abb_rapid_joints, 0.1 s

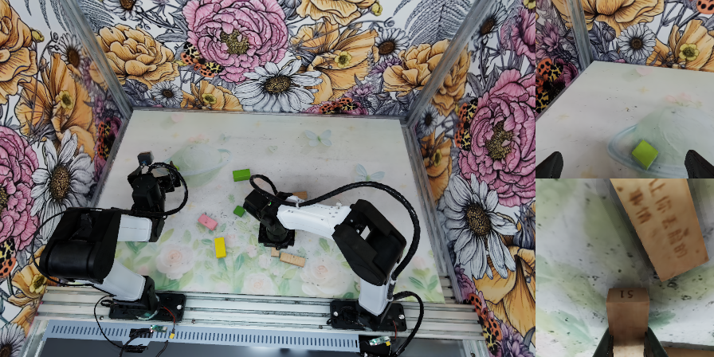R joints 53 108 67 -50 0 56, 195 -47 19, -1 0 -100, -5 -100 0, 24. L joints -1 91 20 56 -17 -2, 391 341 121, 93 27 -24, 26 -96 -4, 93. Camera -106 -24 897, 52 1 -85, 4 -100 1
T_ROB_R: MoveAbsJ [52.7,108.0,66.9,-49.6,-0.4,55.9], vmax, fine, tool0;
T_ROB_R: g_MoveTo 23.8;
T_ROB_L: MoveAbsJ [-1.3,91.1,20.4,56.5,-16.6,-1.6], vmax, fine, tool0;
T_ROB_L: g_MoveTo 93.4;

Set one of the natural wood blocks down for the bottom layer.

T_ROB_R: MoveAbsJ [53.2,103.9,70.6,-55.8,-0.4,56.2], vmax, fine, tool0;
T_ROB_R: g_MoveTo 12.6;
